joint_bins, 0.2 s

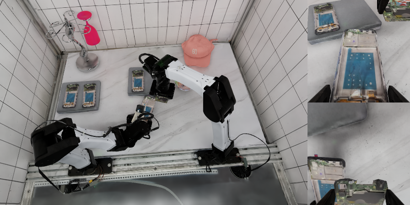R joints 40 114 99 -74 0 58, 292 -58 117, 0 1 -100, -31 -95 -1, 63. L joints -70 84 24 17 -40 -30, 211 46 65, 79 -31 -53, -37 -93 -1, 73. Camera -161 7 901, 47 -2 -88, -8 -100 -1

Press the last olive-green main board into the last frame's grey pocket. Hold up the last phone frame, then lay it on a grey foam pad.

130 136 140 123 128 131 61 123 132 132 127 126 125 87
